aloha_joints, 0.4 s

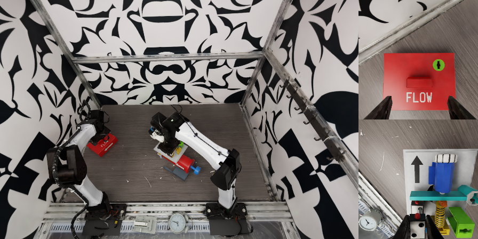R joints 50 105 114 -89 -1 -7, 232 -23 227, 8 14 -99, 84 -55 -1, 19. L joints 8 101 75 -42 -22 -44, 385 420 108, 27 41 -87, 84 -54 0, 71. Camera -133 -87 921, 62 1 -78, 0 -100 -2
[0.138, 1.756, 1.314, -0.738, -0.378, -0.772, 0.79, 0.869, 1.839, 1.994, -1.559, -0.020, -0.120, 0.22]

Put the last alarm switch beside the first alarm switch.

[0.138, 1.756, 1.314, -0.738, -0.378, -0.772, 0.80, 0.873, 1.830, 1.969, -1.547, -0.023, -0.119, 0.00]
